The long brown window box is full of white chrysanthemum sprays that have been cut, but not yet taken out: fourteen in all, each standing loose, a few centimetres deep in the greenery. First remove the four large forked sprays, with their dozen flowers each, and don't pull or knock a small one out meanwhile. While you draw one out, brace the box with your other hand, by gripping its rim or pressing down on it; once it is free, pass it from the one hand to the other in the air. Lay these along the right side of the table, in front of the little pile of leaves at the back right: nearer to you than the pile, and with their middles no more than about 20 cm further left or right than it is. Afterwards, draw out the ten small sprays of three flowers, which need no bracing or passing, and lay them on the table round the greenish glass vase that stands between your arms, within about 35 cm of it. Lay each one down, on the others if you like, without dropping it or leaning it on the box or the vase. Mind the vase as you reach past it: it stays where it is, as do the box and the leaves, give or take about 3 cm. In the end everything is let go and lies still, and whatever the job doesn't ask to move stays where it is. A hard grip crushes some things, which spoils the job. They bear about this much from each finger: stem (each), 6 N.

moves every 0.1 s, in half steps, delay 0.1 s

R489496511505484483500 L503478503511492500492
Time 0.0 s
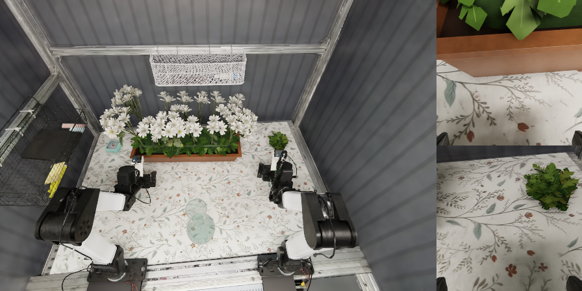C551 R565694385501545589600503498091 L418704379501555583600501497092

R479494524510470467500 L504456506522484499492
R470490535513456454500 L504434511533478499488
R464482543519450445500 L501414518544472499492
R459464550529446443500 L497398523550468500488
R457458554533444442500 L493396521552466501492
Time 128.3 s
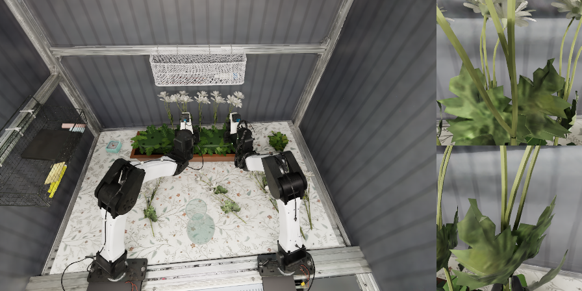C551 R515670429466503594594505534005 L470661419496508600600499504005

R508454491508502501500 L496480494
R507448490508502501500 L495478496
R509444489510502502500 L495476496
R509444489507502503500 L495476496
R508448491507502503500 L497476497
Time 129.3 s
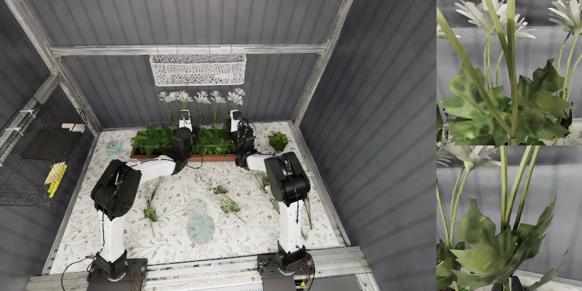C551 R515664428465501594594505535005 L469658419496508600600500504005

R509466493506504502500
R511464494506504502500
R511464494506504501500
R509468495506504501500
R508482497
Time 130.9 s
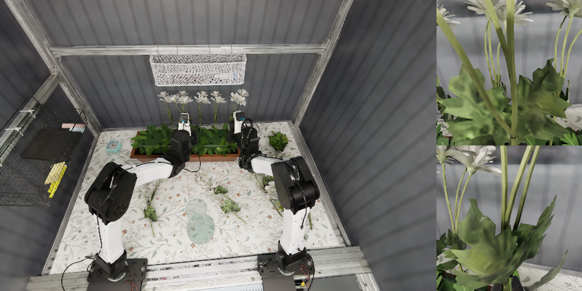C551 R520661420466507594594503534005 L469660411500515599600503500005

R530506380458478471500 L502518359458532502500
R522542379448478469500 L495562365449528507500
R511578383440478468500 L482610375441522512500
R504596384435478468500 L471638379435516514500
R495606389435478470500 L463646384433510515500
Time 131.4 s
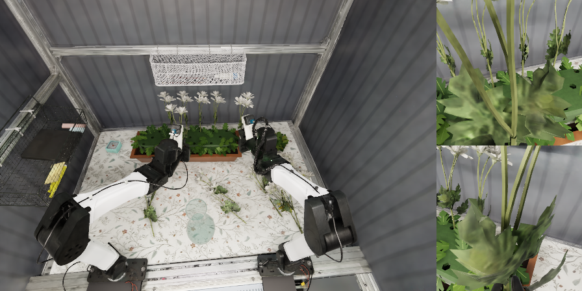C551 R527654398462529588591495541005 L467658386518535592598501481005

R490608391434480472500 L460640385434506513500
R486604390436480472500 L456634385436502512500
R481594387438480473500 L453632382436502512500
R482578390442482473500 L451630381438502513500
R485566393446484473500 L452628379438500513500
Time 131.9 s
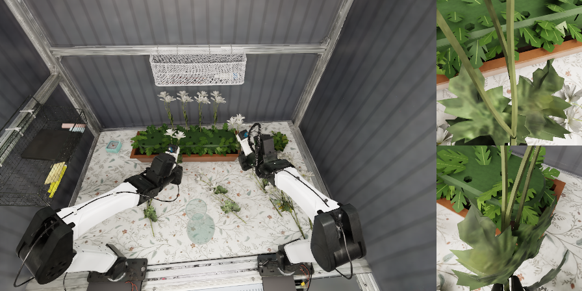C551 R527673378463567564585497552005 L460682365517569570597501476005

R488558397449486472500 L454620384438500513500
R492558397450488470500 L456612390440498513500
R497560396450488470500 L466594403440496513500
R498564397449488467500 L472586412439494515500
R511582409449486467500 L480578424436492516500
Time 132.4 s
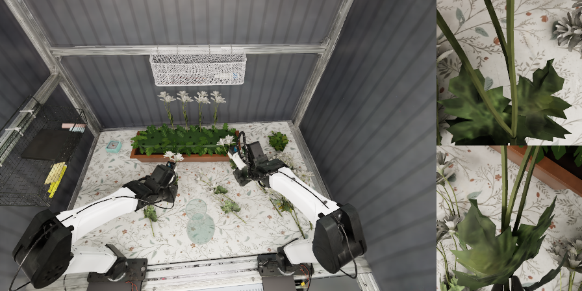C551 R524682362470585543580498560005 L454697350513587547597499474005

R520596417449482467500 L489564434436490516500
R539614439453476467500 L492560449446490514500
R552630450457470468500 L488566456451492512500
R546626459462474471500 L482560460463494510500
R534606471469480476500 L485544465475494509500
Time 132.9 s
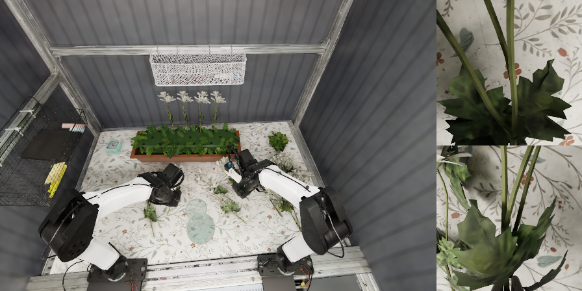C551 R529702352485597517572499569005 L455708344505598519597499476005

R512562483482486486500 L484522476485494504520
R505534489488492493500 L486514483489494504520
R504518486491496496519 L470472478508500501512
R503514482490496498519 L455430474528506497500
R506482496499506513512 L449396491547506492500
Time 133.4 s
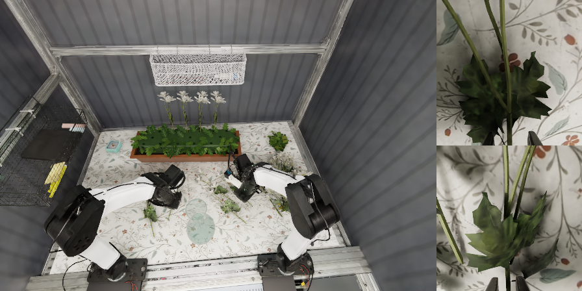C551 R532711352491599511568498574018 L455708342506598517597498476024

R507448509510514528500 L455384513558504492500
R501422529523518543500 L470404546557496494507
R485408539533518551500 L479424563555490498507
R472416545537514551506 L488430580556486496508
R467428547538514549506 L492420590561484494505
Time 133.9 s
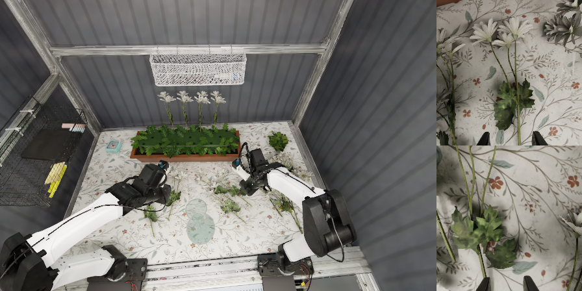C551 R534698359476592530575498566025 L452684348518583553596496473031

R465428552541514546507 L496408596567482490507
R463422560546516546500 L496400601571482487505
R465414567551518544506 L500416616568486488506
R467410571556520542500 L504430628564490488500
R463408580560520539505 L509466641551498492500
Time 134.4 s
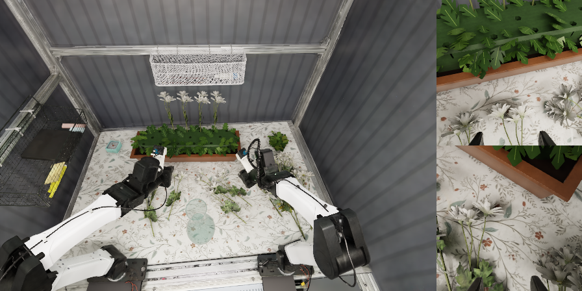C551 R530685370461571559582498558036 L454667366519554582598497479041

R461408590563520536500 L515490642544504495500
R445418607558518533500 L524498643537512494500
R434436619550516530500 L533486642538518492500
R425456624540512528500 L536476644539520491500
R420448631538508529500 L534480639539520491500
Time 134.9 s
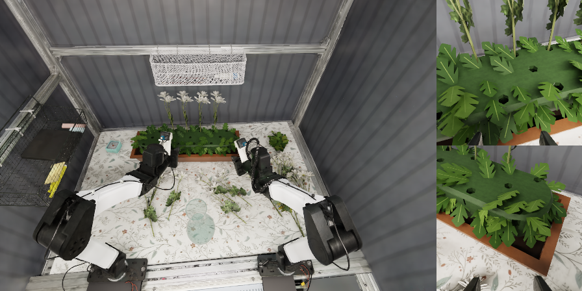C551 R522677387459543580588495548040 L456672393521538590597499478042

R417440632538506529500 L526482592529516493500
R417446628535504530500 L515484546521512496500
R438460584525502524500 L508480512514508497500
R462472543515500515500 L504482506510504498500
R480478511509500510500 L500492504507502499500
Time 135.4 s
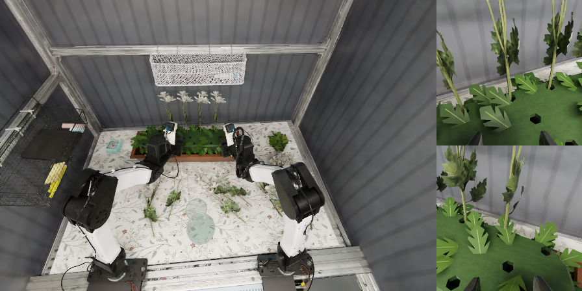C551 R510673409458523588590497544040 L460671407529526592596499470042

R484482506505498509500 L498494504
R484488506503498508500 L497498503
R483492504501498507500 L497504503
R483494504 L495508502
R488500503 L497512501
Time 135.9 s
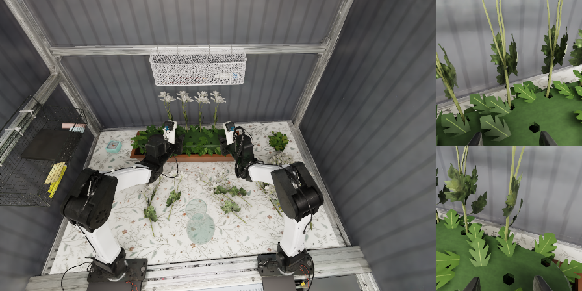C551 R509670410457518589590499544040 L460668407530522593595499470042

R495506502 L500514500
R500508500 L501512498
R500506500 L501508498
L499504497
L499504497
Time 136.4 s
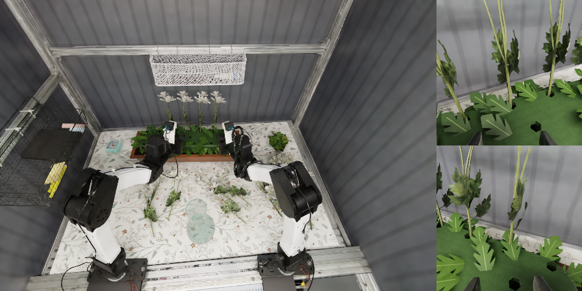C551 R508670410457518588590500544040 L460669408530523593595499470042

L499504497
L499504497
L499504497
R491512522496500500500 L508520521493500501500
R481522544495502502500 L518538545488502502500
R482522542495504502500 L518536545489502500500
R479530543491504501500 L520532554489500500500
R478528541491504501500 L518520554489500500500
R479520539493502501500 L517506553493500497500
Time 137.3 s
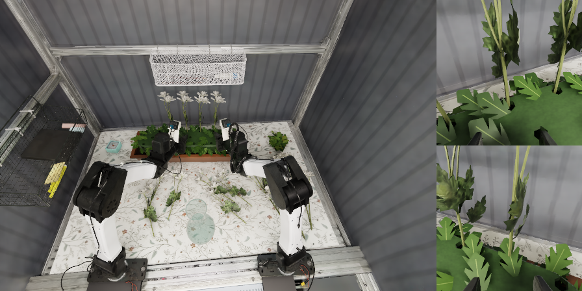C551 R504673418457518588590502543040 L463676415530528591595499469042

R483520534493502501500 L514506548494500498500
R486518527493502501500 L509506539
R486512527 L511506540
R488510523 L509502534
R490510518496502498500 L508500527
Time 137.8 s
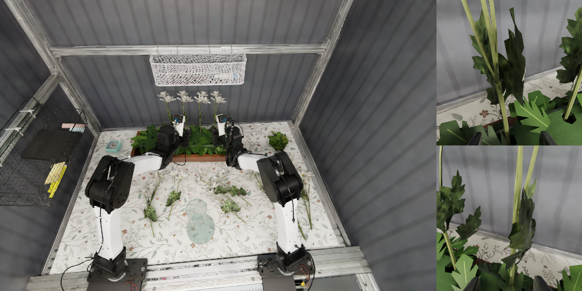C551 R500674425457518588590504543040 L466677423530530591595499469042

R492512514 L507500525498498495500
R493514510 L505500519
R495512511496502498500 L505498519
R494508513 L504496521500498496500
R494506515498502499500 L505492524
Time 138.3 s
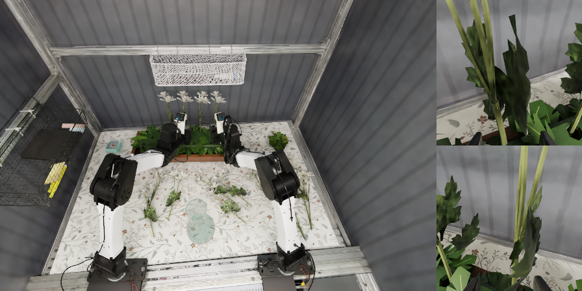C551 R499674428457518589590504543040 L467678427530530591595499469042

R496506509 L503492519
R498510504 L502496512
R500512500 L499498508
R500512500 L499498506
R500512500 L499498508
R500510500 L499498508
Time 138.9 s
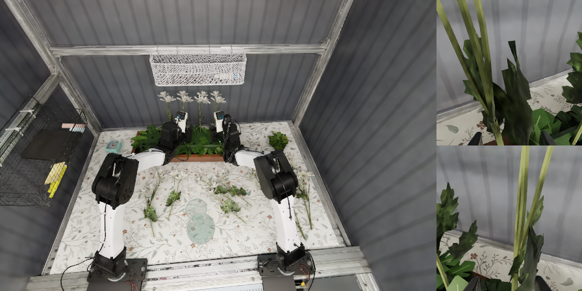C551 R498674430458518589591504542040 L468677429530529591595499469042

R498506499 L499498506
hold
hold
hold
hold
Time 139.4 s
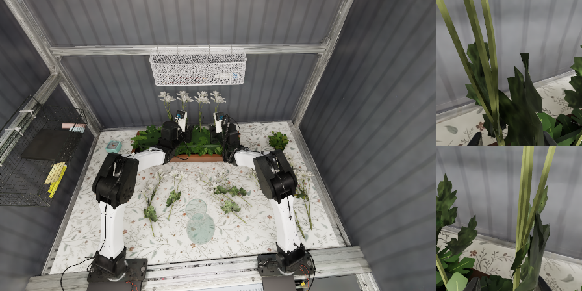C551 R498675430458519589591504542040 L467677429530529591595497469042

hold
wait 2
R500500500502500501467 L497498501502500501465
R498500499502500501467 L497498501502500501465
R498498499502500501484 L497498501502500501483
hold
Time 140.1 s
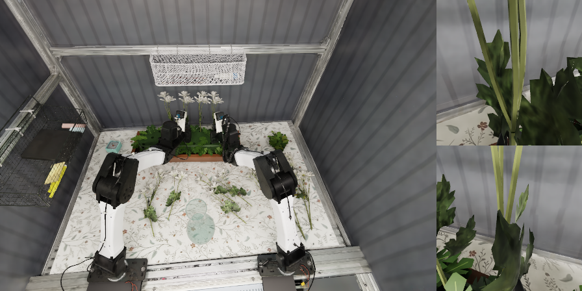C551 R498675430459519589591504541006 L467677430529529591595497470005

R496488500506498502500 L504488502505502498500
R495476502508498506500 L505476504510502498500
R496458498519498511500 L504462502520502493500
R501442494530498515500 L503448499531502489500
R505442489535498515500 L502444494536502487500
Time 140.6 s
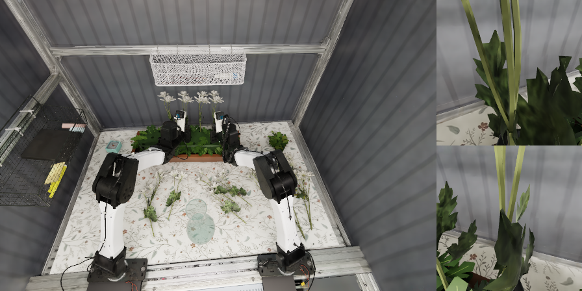C551 R498674430459516590591505541005 L467677430530528591595497470005

R508444486537498516500 L499442491538502488500
R508468486526498511500 L498446488538502488500
R508492486518498508500 L497450486535502489500
R506496487511498505500 L498456484533502490500
R506498492507498503500 L496462483532502492500
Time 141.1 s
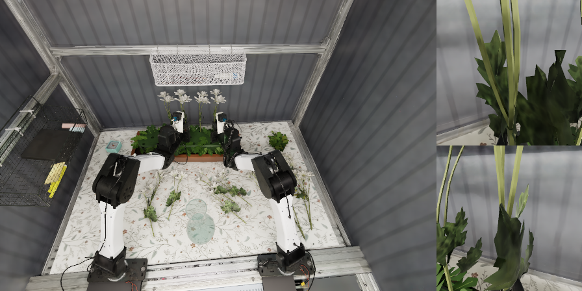C551 R499669429458500591591505542005 L466670428531509595595496469005

R506480492 L496484483524500495500
R507464490 L496506483514500497500
R510446487 L497510488509500499500
R511430485 L498510490
R511430485 L499504493
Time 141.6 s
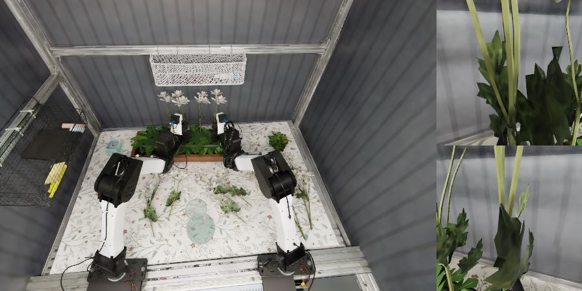C551 R499668428458500591591505542005 L466670427531500595595496469005

R509440489 L498490490
R508460491 L497480488
R508474492 L496472489
R508472492 L498468490
R508470492 L496460489
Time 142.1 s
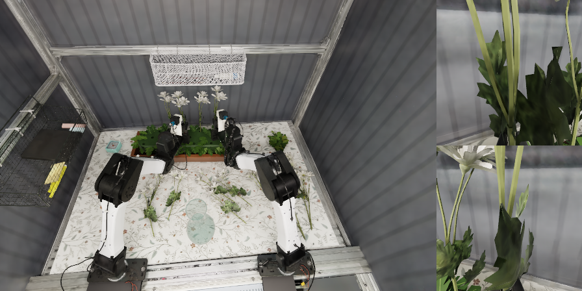C551 R499664428458499591591505542005 L466670427531500595595496469005

R505470493 L496452489
R505476493 L497444488
R503492497 L497440488
R504506500 L497440488
R504514502 L497444488
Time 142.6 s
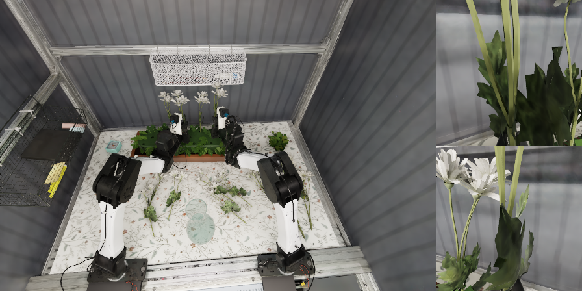C551 R499658426457497590590505543005 L466668426531500595595496469005

R504512502 L496452489
R504508502 L498456490
R504506502 L497460492
R503504503 L497460492
R501504503 L497458492
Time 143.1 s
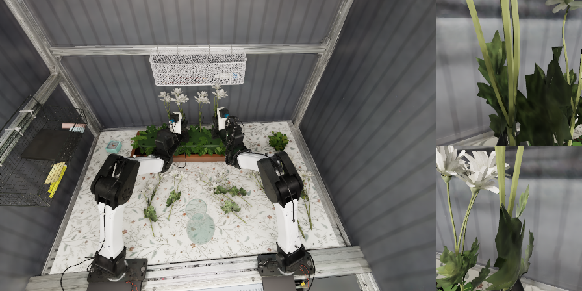C551 R499659426457498590590505543005 L465667426531501595595496469005

L497458492
L497460492
L498474495
L499494497
L500512500
